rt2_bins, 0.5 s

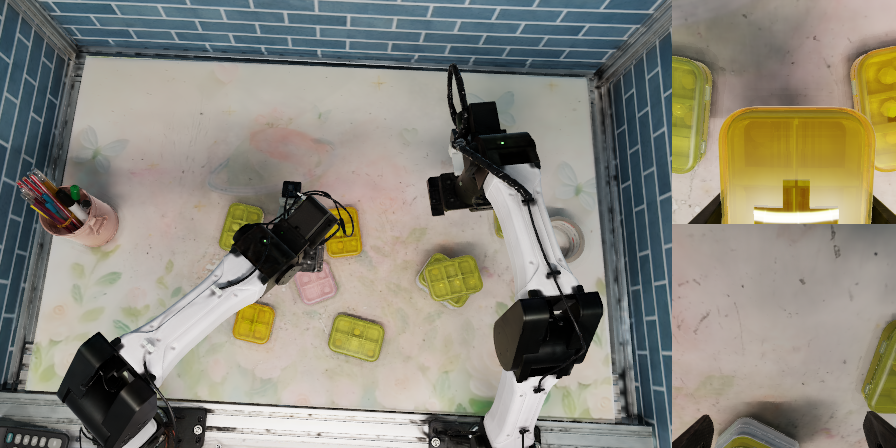R 429 -248 84, -1 -3 -100, 15 -99 3, 88. L 333 60 76, 27 0 -96, -3 -100 0, 70. Camera 174 -27 948, 23 1 -97, 5 -100 0

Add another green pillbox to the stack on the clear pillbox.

0 138 84 128 130 130 124 9 132 85 122 129 127 150 71
